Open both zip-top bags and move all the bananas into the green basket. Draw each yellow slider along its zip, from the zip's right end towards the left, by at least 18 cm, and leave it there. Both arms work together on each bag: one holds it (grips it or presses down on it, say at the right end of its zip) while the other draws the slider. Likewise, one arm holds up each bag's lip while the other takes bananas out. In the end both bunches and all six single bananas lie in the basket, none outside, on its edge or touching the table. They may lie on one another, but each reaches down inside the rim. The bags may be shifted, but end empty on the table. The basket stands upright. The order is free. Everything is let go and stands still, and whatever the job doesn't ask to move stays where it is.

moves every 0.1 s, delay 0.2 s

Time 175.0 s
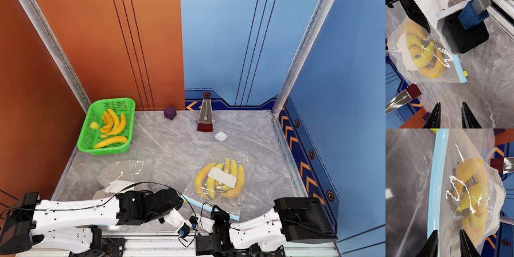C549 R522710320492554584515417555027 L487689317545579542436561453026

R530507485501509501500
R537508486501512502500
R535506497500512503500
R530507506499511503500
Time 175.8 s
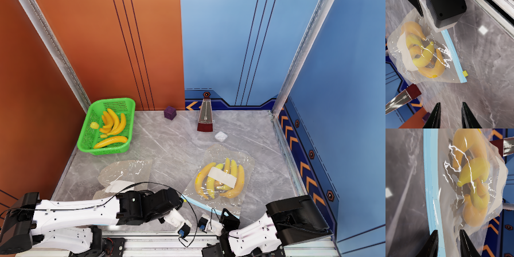C549 R533712318500552585523417551027 L487689317545579542436561453026

R508499509
R506495506500498497500
R505492505500498497500
R508491505500499496500
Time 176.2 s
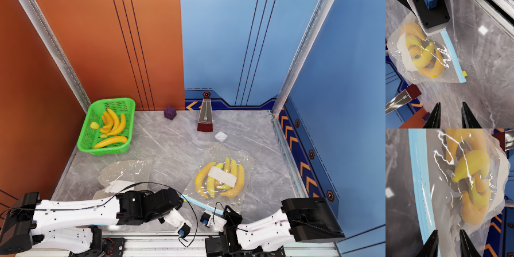C549 R534711321499553585526418552027 L487689317545579542436561453026

R508488504501499495500
R507485502501499495500
R505481501500500495500
R504479501500500496500
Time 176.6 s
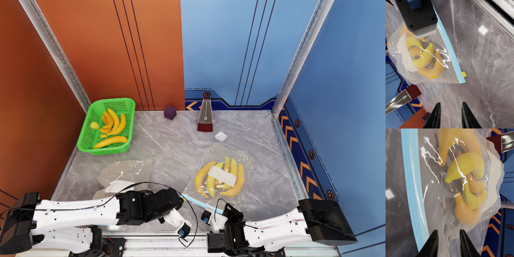C549 R535707322498553585525418552027 L487689317545579542436561453026

R505479500500500496500
R507481499500500496500
R509490502500500495500
R510499506500501496500
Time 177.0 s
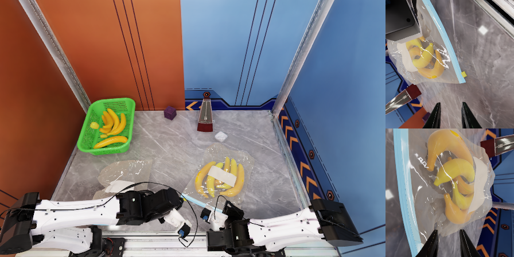C549 R534700322498553585524418552027 L487689317545579542436561453026

R509505509500501497500
R508509510
R504512505500498497472
R500513500500497498472
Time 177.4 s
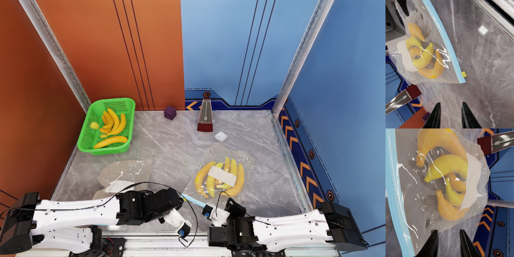C549 R537699324502553585524417551027 L487689317545579542436561453026

R497512497499498499491
R498513495
R499511496
R500509498
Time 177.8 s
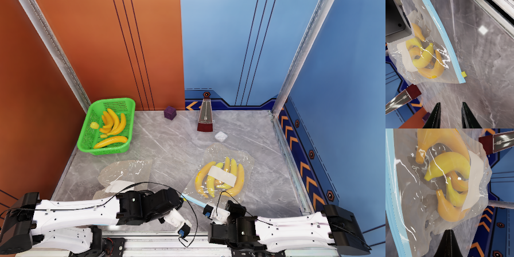C549 R537701324501553585520417552000 L487689317545579542436561453026

R501507499500501503500
R502507499
R502501499493501505500
R502496498487501507500
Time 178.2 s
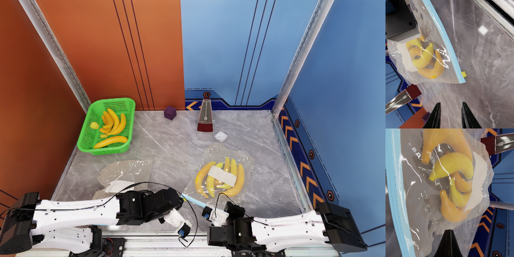C549 R536702324501553585521417552000 L487689317545579542436561453026

R500491498481500509500
R497489496477497508500
R495490495475494506500
R494492494474492506500
